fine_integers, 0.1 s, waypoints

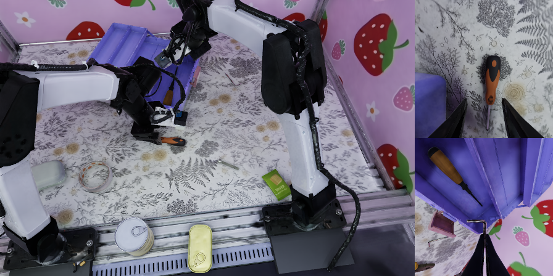R 486 -53 152, 45 27 -85, 65 55 52, 4. L 284 41 32, -3 -29 -96, -96 26 -5, 55. Camera -132 -45 697, 50 -6 -86, -12 -99 0
48587,-5281,15190,11991,24871,6591,353,28416,4144,3187,17681,-23246,3204,5535

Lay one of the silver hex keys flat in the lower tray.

53441,1391,17083,11742,23830,8037,0,27275,3635,1965,17123,-22951,2766,5632
